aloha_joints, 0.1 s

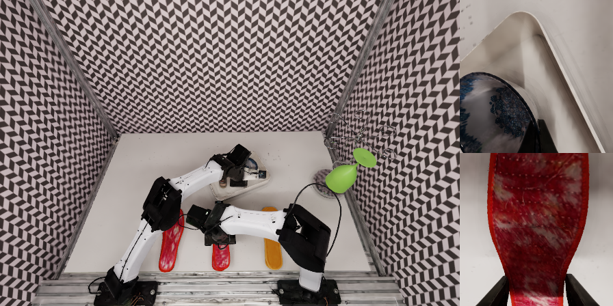R joints 65 103 70 -52 8 61, 167 -10 50, 15 1 -99, 5 -100 0, 57. L joints -45 140 121 -41 1 54, 425 -111 50, 33 -36 -87, -92 7 -38, 5. Camera -117 -56 896, 63 1 -78, -1 -100 -2
[-0.778, 2.447, 2.117, -0.714, 0.021, 0.943, 0.06, 1.132, 1.802, 1.225, -0.911, 0.147, 1.070, 0.61]

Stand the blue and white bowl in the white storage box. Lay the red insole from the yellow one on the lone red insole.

[-0.779, 2.446, 2.099, -0.690, 0.001, 0.923, 0.35, 1.131, 1.849, 1.187, -0.833, 0.160, 1.087, 0.42]
